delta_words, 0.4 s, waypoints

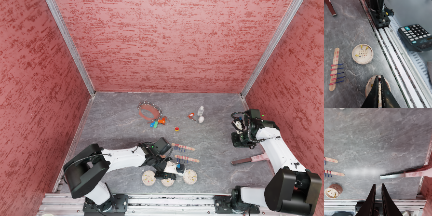R 394 746 377, 0 98 21, 100 0 -1, 13. L 69 808 228, 63 71 -31, -36 -9 -93, 5. Camera 882, 1 77 63, 100 -1 0

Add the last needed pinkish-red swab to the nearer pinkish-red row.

R tipaway 0 open 1 L right 19 up 31 away 15 ccw 18 tipleft 11 close 5
